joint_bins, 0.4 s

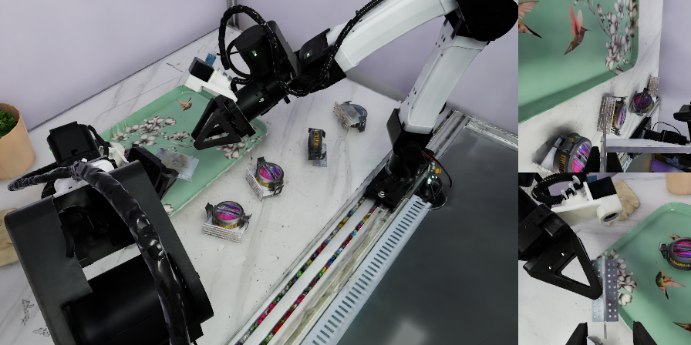R joints 37 82 44 9 -24 8, 279 8 167, 38 81 -44, 79 -54 -30, 33. L joints -18 87 49 -19 46 -32, 288 81 121, 14 -81 -57, -8 -58 81, 2. Camera -127 331 648, 43 -51 -75, -76 -65 1

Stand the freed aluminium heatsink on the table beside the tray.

137 143 133 140 135 132 89 128 128 128 128 128 128 0
